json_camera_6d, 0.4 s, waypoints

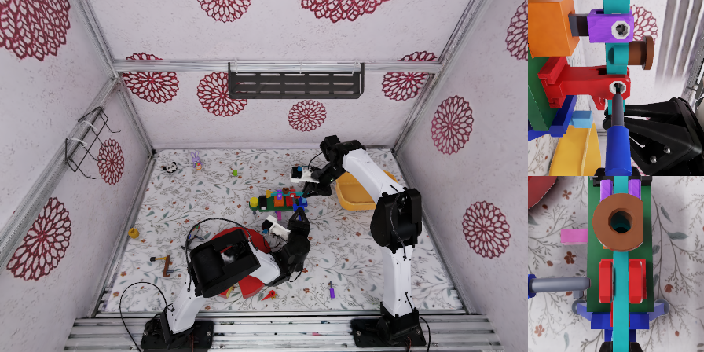R 150 62 929, -52 57 64, -3 -76 65, 8. L 121 123 876, 19 -73 65, 3 -66 -75, 9. Camera 885, 0 -64 -77
{"right": {"position": [0.150, 0.062, 0.929], "rotation": [-0.852, -0.325, -0.410, -0.026, -0.757, 0.653], "gripper": 0.008}, "left": {"position": [0.121, 0.123, 0.876], "rotation": [-0.981, -0.160, 0.106, 0.026, -0.661, -0.750], "gripper": 0.009}}

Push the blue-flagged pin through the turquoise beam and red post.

{"right": {"position": [0.150, 0.065, 0.931], "rotation": [-0.841, -0.343, -0.419, -0.023, -0.751, 0.660], "gripper": 0.000}, "left": {"position": [0.116, 0.125, 0.877], "rotation": [-0.972, -0.185, 0.144, 0.012, -0.650, -0.760], "gripper": 0.000}}
